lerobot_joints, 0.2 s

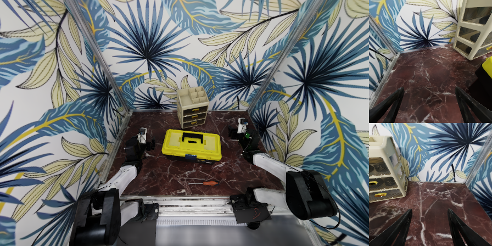R joints 0 75 30 32 2 0, 404 -308 175, 96 -4 -27, -3 -100 1, 67. L joints 0 76 28 27 7 10, 389 279 143, 92 -14 -37, -19 -98 -11, 94. Camera -28 79 797, 62 -7 -78, -9 -100 2
{"right_j1.pos": -0.1, "right_j2.pos": 75.5, "right_j3.pos": 29.6, "right_j4.pos": 31.8, "right_j5.pos": 2.4, "right_j6.pos": 0.2, "right_grip.pos": 71, "left_j1.pos": -0.2, "left_j2.pos": 75.7, "left_j3.pos": 27.8, "left_j4.pos": 27.1, "left_j5.pos": 7.2, "left_j6.pos": 9.6, "left_grip.pos": 100}

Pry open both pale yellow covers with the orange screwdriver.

{"right_j1.pos": 0.8, "right_j2.pos": 69.7, "right_j3.pos": 32.7, "right_j4.pos": 25.2, "right_j5.pos": 0.0, "right_j6.pos": -3.1, "right_grip.pos": 55, "left_j1.pos": 1.1, "left_j2.pos": 76.8, "left_j3.pos": 32.2, "left_j4.pos": 20.4, "left_j5.pos": 13.0, "left_j6.pos": 15.4, "left_grip.pos": 100}
